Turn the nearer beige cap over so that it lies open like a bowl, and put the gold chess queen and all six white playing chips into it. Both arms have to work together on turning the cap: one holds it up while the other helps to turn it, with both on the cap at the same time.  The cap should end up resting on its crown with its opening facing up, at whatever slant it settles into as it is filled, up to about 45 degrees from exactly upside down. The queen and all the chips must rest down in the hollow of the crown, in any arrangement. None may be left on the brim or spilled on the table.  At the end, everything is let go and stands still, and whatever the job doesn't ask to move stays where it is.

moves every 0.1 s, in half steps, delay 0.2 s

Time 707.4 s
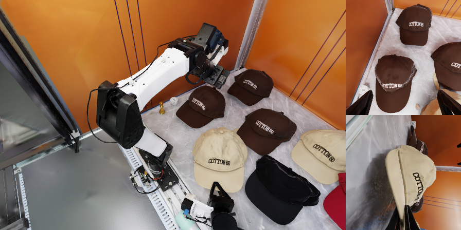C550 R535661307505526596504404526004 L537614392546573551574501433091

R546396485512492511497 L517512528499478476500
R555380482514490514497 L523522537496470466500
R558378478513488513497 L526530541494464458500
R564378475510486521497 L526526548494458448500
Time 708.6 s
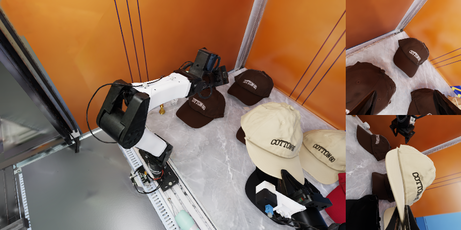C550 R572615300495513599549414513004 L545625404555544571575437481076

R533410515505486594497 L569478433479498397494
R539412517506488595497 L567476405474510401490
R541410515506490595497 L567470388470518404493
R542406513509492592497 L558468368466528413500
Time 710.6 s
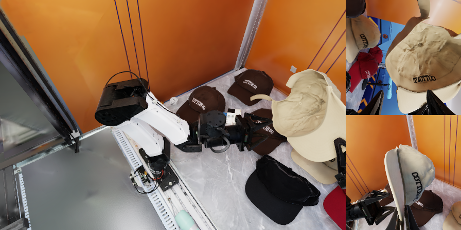C550 R595592308487500599596524512004 L573619336599493515490403521061

R502448494514498493497 L493520500
R502448494513498494497 L493518500
R502448494513498494497 L496512499
R502452494513498494497 L498506499
R502460494511500495497
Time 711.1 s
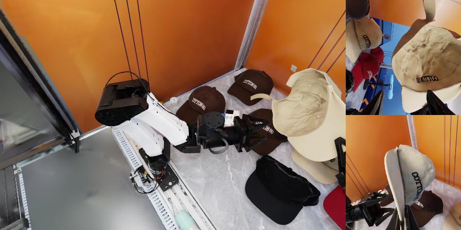C550 R595591308487499599596524513004 L572622336599494515491403521061

R502464494511500495497
R502464494511500495497 L500504500
R502466494511500495497 L500504500
R502466494509500497497 L500504500
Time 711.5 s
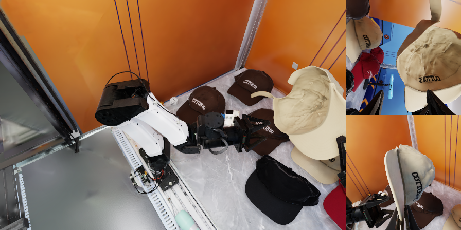C550 R595590308487498599596523513004 L572621336599493515490403521061

R502466494509500497497 L500504500
R502466494509500497497
R502466494509500497497
R502466494509500497497
R502466494511500495497
R502466494511500495497
R502468494509500494497
R502468494508500496497
R502470494508500496497
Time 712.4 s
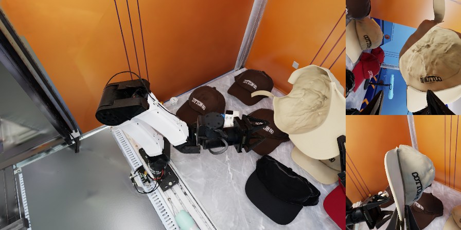C550 R595590308487498599596523513004 L572622336599494515491403521061

R502468494508500496497
R502468494508500496497 L508500503
R502468494508500496497 L516498505499502497500
R502470494508500496497 L532494509496504495500
R502468494508500496497 L544480513497506491500
R502472494508500496497 L559464513496506485500
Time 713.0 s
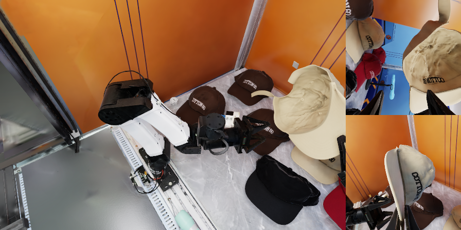C550 R595589308487497599596523513004 L574625336599497515493403521061

R501474496507500497497 L565450510498506482500
R501476496507500497497 L562450505499506483500
R501474496507500497497 L557454504500506486500
R501474496507500497497 L548460503501504488500
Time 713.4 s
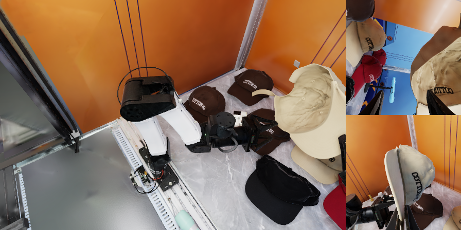C550 R595589308487497599596523513004 L583625338599495514492403523061

R501474496507500497497 L544466505501502491500
R501476496507500497497 L531474504500502493470
R501476496507500497497 L522476503500502493470
R501478496507500497497 L515480503499502494460
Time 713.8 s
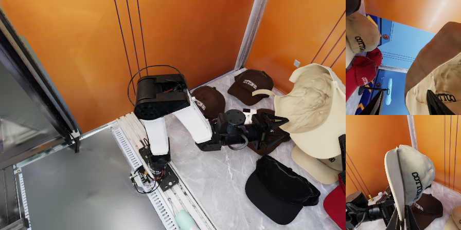C550 R595589308487497599596523513004 L589622339599492513490403524047

R499480494507500497497 L512480503501502496469
R498478496507498497497 L511488502501502498481
R495482497506498494497 L509500497505502503488
R495482497506498494497 L509502497507502504488
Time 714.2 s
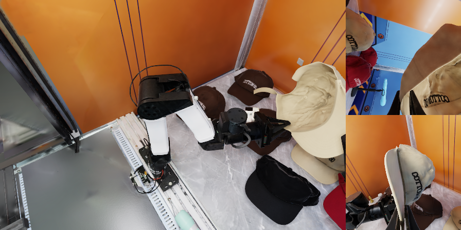C550 R596588308488496599596524513004 L590619340598489514485405526013

R493482496506498494497 L508502498507502504489
R492484497505498496497 L507502500507502504490
R492484497505498496497 L506502499506502506490
R488492497505498503497 L496508499507504512490
R483498496506500509497 L484514499505504518490
R475510498504502519497 L465524498505506529490
R468522498504504527497 L450534500505508537490
R461534498502506537497 L436544499502510547490
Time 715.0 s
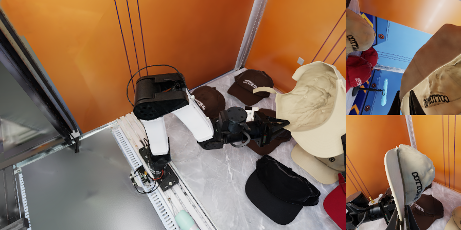C550 R595588308488495599596526513004 L589619340599491514488404526013

R459542497502508544497 L430548497503512553490
R456554497500508550497 L422556499501514560490
R454562501499510557497 L415562499499514567490
R454568501497510563497 L410562498499514571490
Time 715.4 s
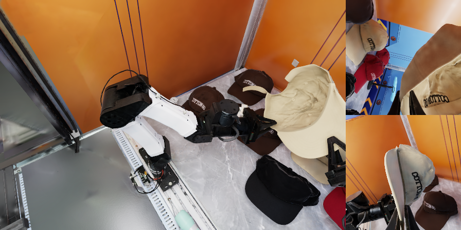C550 R589593309492491599589545511004 L577622341599511511508403524013

R452566500499510564497 L407554499499514574490
R450566500499510564497 L405544499499514574490
R446568502497508565497 L401544501498514575490
R446570502497508565497 L400542499497512573490
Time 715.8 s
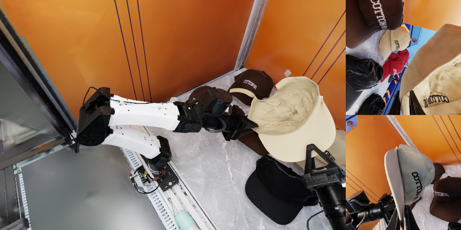C550 R582602309501491600572569506004 L564627342592540505537410524013

R446570502497506563497 L401538497497512570490
R447564501499504557497 L408532497499512564490
R452558500499504552497 L416522497497514558490
R461552498498504547497 L428516496498514549490
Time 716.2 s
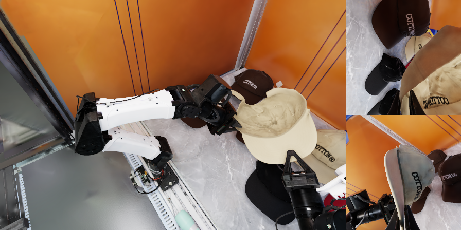C550 R574611310508493599549587503004 L551630344575566503564426523013

R463546497500504540497 L435512493499512545490
R472534496500502529497 L446506491500510533490
R477524495500502522497 L456504490500508526490
R484514495501500513497 L468502491500506519490
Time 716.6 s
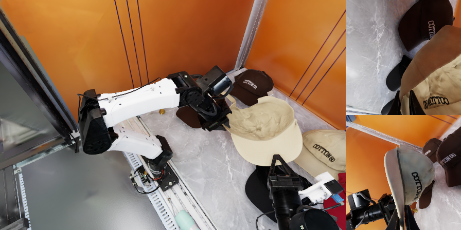C550 R569618311513496599529596500004 L544632345560580500579442521013

R489508495503500507497 L474500492498506513490
R492506494 L479500491501506510490
R492502494 L481498492500506507490
R493500493 L482498491500506507490
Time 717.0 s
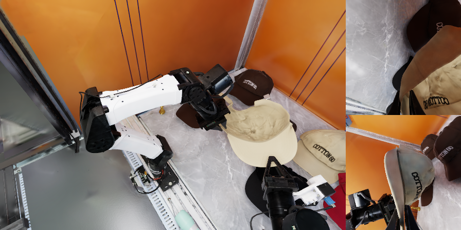C550 R568620311513497599524597500004 L542633346555583499581446521013

R493500493 L482496491500506507490
R493500493 L482498491500506507490
R493500493 L482498491500506507490
R493500493 L484498492500506507490
R494500494 L484496492500506507490
R498500496 L484496492500506507490
